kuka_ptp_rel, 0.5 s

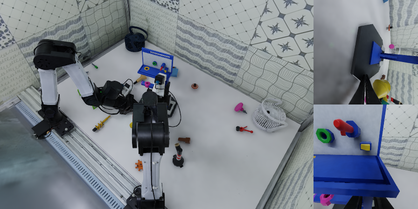R joints 42 109 41 69 25 -1, 403 -28 174, 95 31 0, 31 -95 0, 18. L joints -40 106 26 48 -3 -80, 314 55 20, 67 -51 -55, 32 -46 83, 0. Camera -112 -423 856, 46 40 -79, 66 -75 0

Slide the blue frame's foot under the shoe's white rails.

R: PTP_REL {A1 -0.69, A2 -0.10, A3 -0.51, A4 0.56, A5 -0.86, A6 -0.02}
R: GRIP(0.0)
L: PTP_REL {A1 -0.05, A2 -0.07, A3 0.00, A4 -0.07, A5 -0.04, A6 -0.03}
